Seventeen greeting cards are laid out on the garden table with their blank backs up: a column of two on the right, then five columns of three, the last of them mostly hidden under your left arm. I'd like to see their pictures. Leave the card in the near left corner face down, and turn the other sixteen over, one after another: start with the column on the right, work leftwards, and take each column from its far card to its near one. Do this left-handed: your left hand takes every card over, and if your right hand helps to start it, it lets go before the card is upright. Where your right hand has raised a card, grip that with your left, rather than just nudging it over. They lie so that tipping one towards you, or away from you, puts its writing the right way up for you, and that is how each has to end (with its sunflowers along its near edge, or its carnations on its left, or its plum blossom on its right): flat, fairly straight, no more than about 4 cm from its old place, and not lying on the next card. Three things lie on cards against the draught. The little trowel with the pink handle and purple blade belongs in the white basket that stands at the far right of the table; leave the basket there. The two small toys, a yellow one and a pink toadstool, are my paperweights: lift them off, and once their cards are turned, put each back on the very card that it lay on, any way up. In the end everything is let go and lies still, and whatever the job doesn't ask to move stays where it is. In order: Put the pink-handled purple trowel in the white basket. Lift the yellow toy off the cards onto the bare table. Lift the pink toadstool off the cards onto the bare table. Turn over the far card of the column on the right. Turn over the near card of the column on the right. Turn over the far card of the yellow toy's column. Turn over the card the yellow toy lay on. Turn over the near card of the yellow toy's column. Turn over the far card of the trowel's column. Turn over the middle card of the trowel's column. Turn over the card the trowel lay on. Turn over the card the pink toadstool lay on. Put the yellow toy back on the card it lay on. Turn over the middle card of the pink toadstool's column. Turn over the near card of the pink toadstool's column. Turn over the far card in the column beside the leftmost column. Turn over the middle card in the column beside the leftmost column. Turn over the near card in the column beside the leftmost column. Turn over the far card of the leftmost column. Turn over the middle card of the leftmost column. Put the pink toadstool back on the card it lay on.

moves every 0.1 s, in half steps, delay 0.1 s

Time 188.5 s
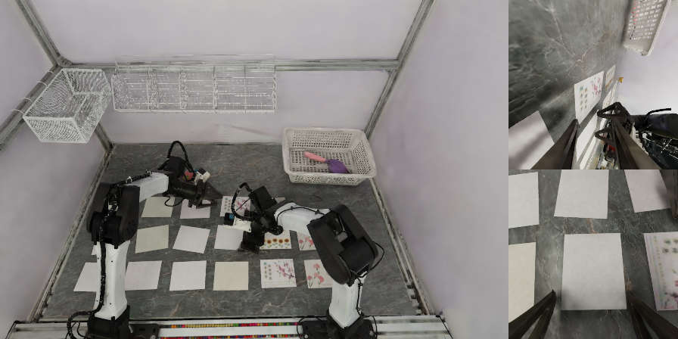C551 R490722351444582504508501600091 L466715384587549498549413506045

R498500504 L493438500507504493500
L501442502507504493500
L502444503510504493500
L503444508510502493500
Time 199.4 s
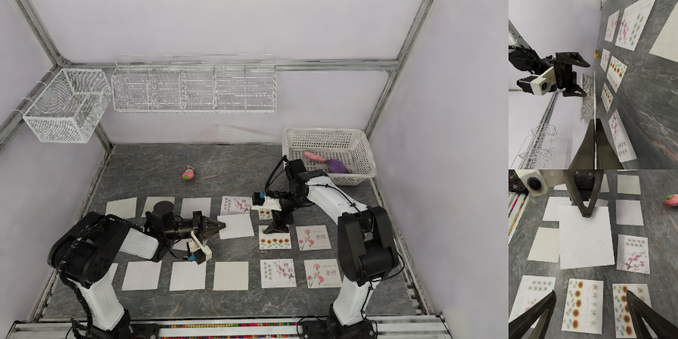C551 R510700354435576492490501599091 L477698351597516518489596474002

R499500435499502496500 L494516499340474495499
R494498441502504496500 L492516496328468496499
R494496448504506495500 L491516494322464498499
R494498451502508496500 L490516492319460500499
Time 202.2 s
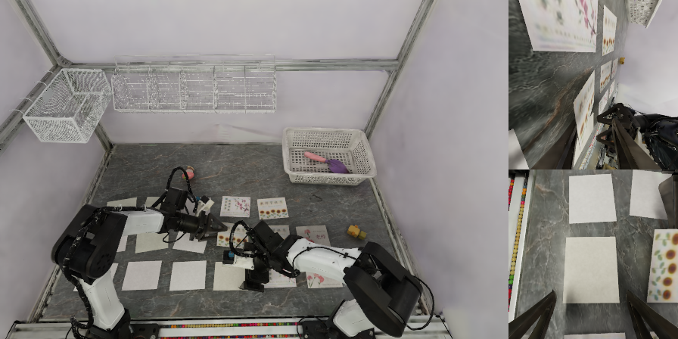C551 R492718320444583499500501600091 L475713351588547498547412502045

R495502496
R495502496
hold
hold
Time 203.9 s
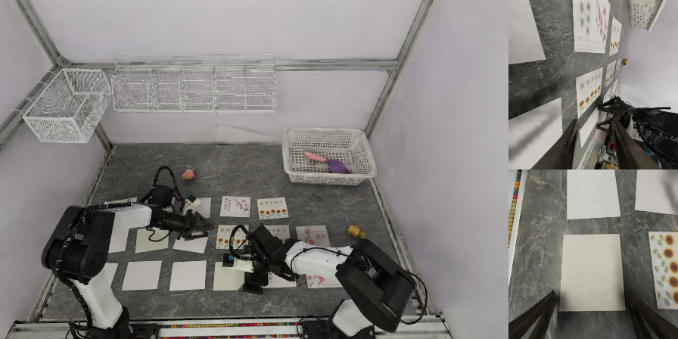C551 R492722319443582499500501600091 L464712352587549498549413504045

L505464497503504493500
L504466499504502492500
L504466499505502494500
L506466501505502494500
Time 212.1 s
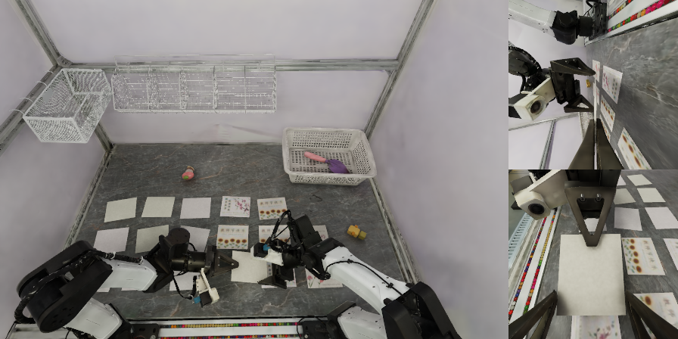C551 R505706319424565499500501600088 L489701319596527501473596498002

hold
hold
R500502500500498500504
hold
hold
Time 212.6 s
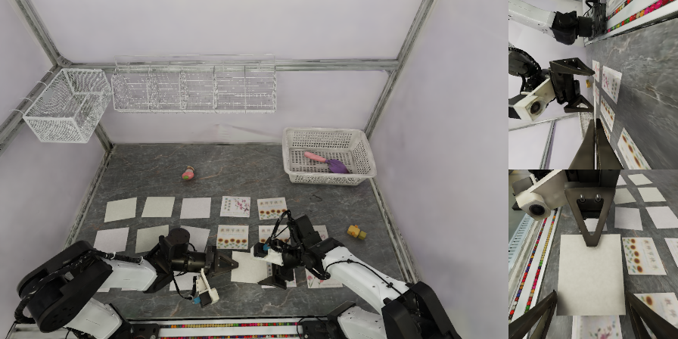C551 R505706319424565499500501600090 L489701319596527501473596498002

hold
hold
hold
R506492498
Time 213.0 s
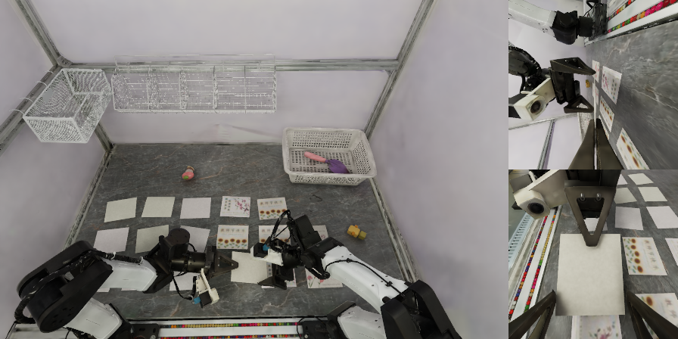C551 R505706319424565499499501600091 L489701319596527501473596497002

R513486498
R540480499
R561472497
R585474493 L499500498486498500499
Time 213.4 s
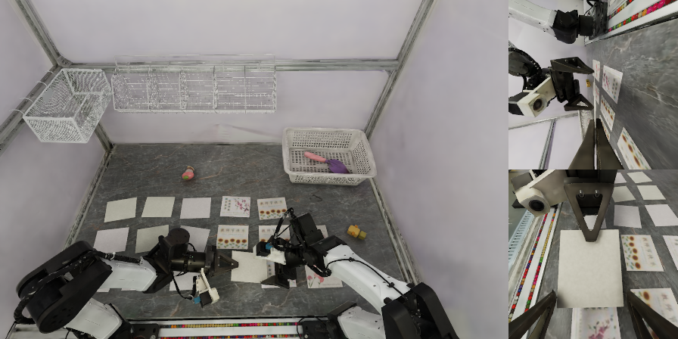C551 R511705322425566501502501600091 L489701319596527502473596498002

R594478482498492504500 L495502496468494502499
R594480470495488503500 L491502497428482505499
R588476462493486504500 L484500498395470506499
R585474469490490500469 L482498498366460509499
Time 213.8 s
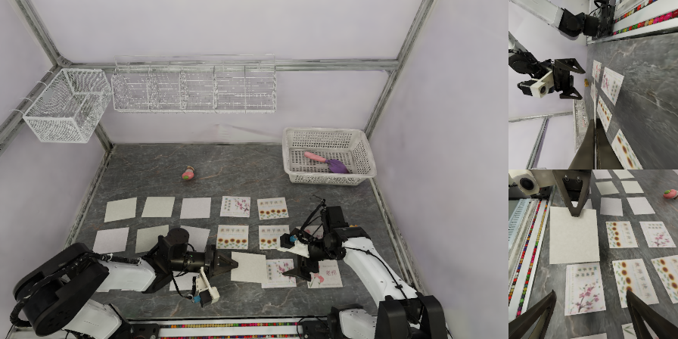C551 R526702325426567506506497600091 L488700319596527502473595481002

R592474479487494492469 L478498500345452511499
R607486500482504476483 L476496504334446511499
R621498515476514461500 L476494507329442512499
R633510526471522450500 L476498507326440511499
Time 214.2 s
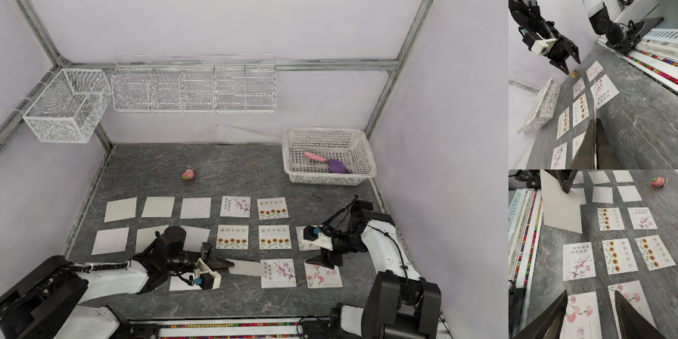C551 R546698331434574510512497599061 L485698319595532502484552416002

R641518533466528443500 L477502506326438511499
R646522537464534440500 L478510503326436511499
R650524539466538439500 L478514503328434510499
R655522543467542438500 L476514504330430509499
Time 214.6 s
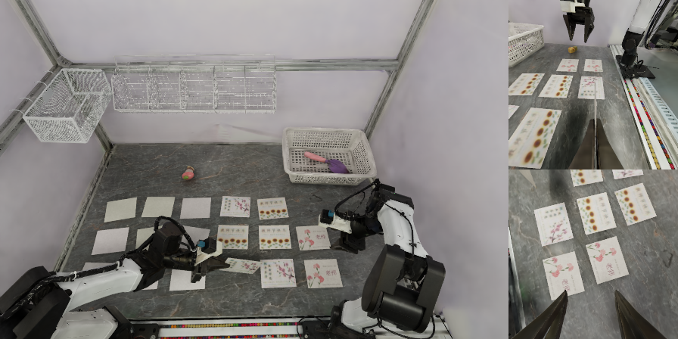C551 R568699342459591510526501596061 L482699319592540502513474404002

R658522548469544436500 L476514504333428507499
R641530540471542443500 L479510505342428506499
R622538531475538449500 L482506505349430506499
R583540509481528465500 L487524506380444504499
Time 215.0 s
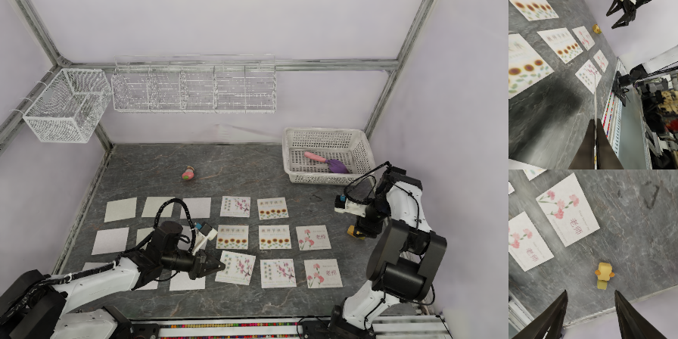C551 R588702351485599506542501591061 L478702318589545501539423450002

R555536499486520476500 L491542508407456502499
R529524493490514485500 L496556508442472503499
R515514490493510493500 L495566506467482501499
R507512486492508498500 L497544507486490497499
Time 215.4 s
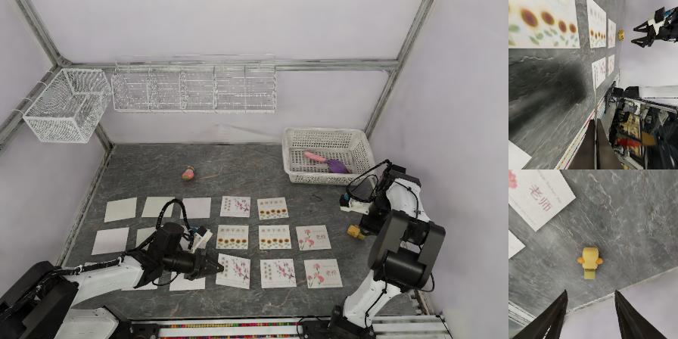C551 R596706353498600503549498587061 L477709318588548498548412497002

R502512484490506500500 L501524512498494497499
R500512483491506501500 L503504515504496495499
R500510483491506501500 L501504512
R499508484493504500500 L498506508500498500540
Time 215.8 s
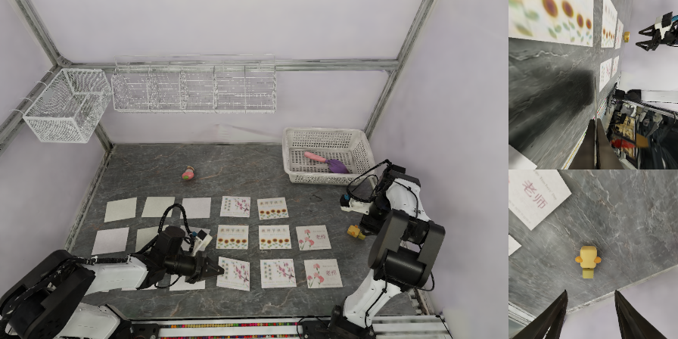C551 R597707353500600502550498586061 L477712318588547499547412501002

R497506485494502502500 L497508507498498501540
R495506486494502502500 L496510505498498501530
R495506489 L496506505498498501506
R497504492 L498502504
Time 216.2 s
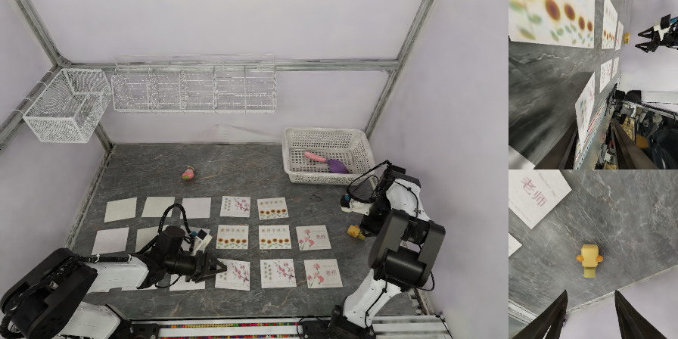C551 R597707352500600501552500586061 L477713319588547499547412502044

R498502497
hold
hold
hold
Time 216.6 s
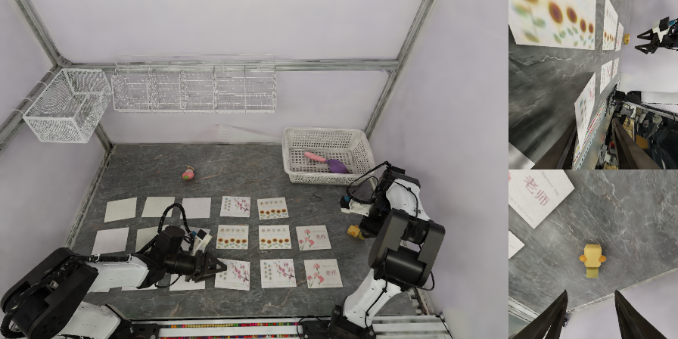C551 R597707351499600499552501586061 L476713319588547500547412502045

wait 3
L493496500
L483494500
L464492498
L452492494
L449480493504506499500
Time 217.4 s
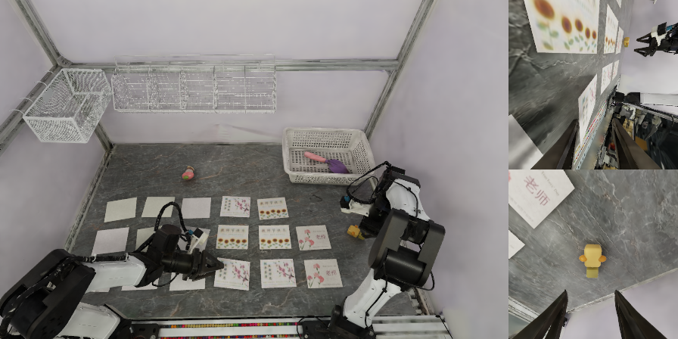C551 R597707351499600499552501586061 L473713321588547502547412503045

L452476489506510501500
L456472510521520505540
L458468538536528507540
L456478571556538511527
